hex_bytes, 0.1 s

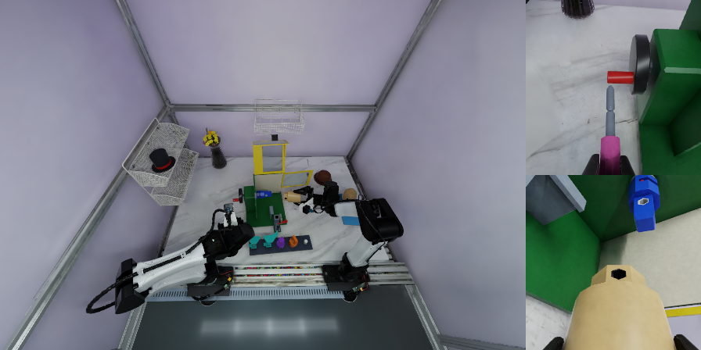R 183 785 477, -91 28 31, -11 -88 47, 65. L -130 715 331, -10 48 87, 99 -2 13, 12. Camera 892, 1 78 62, 100 -1 0

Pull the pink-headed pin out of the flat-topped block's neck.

8047FA7978477988497328007818717F681B7FFFFF
